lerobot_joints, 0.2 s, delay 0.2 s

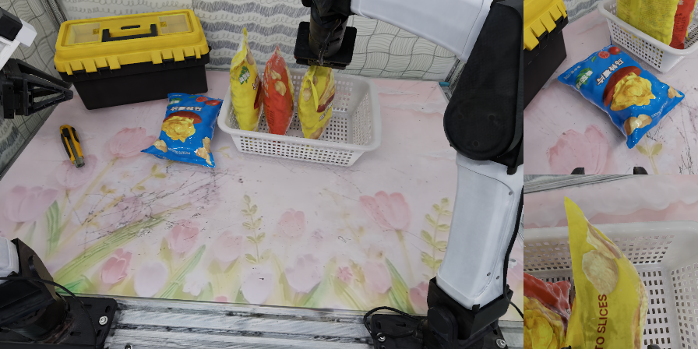R joints 27 113 107 -51 23 31, 471 -130 209, 60 -11 -79, -17 -98 1, 42. L joints 33 88 67 -58 62 76, 328 344 215, 56 -69 -46, -77 -64 2, 31. Camera -122 -27 556, 63 2 -77, 5 -100 2
{"right_j1.pos": 26.8, "right_j2.pos": 112.6, "right_j3.pos": 106.7, "right_j4.pos": -51.3, "right_j5.pos": 23.0, "right_j6.pos": 30.6, "right_grip.pos": 45, "left_j1.pos": 33.0, "left_j2.pos": 87.8, "left_j3.pos": 67.5, "left_j4.pos": -57.9, "left_j5.pos": 62.0, "left_j6.pos": 76.3, "left_grip.pos": 33}

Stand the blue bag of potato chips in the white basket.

{"right_j1.pos": 26.9, "right_j2.pos": 112.8, "right_j3.pos": 107.3, "right_j4.pos": -51.6, "right_j5.pos": 23.0, "right_j6.pos": 30.7, "right_grip.pos": 45, "left_j1.pos": 33.0, "left_j2.pos": 87.8, "left_j3.pos": 67.5, "left_j4.pos": -57.9, "left_j5.pos": 62.0, "left_j6.pos": 76.3, "left_grip.pos": 33}
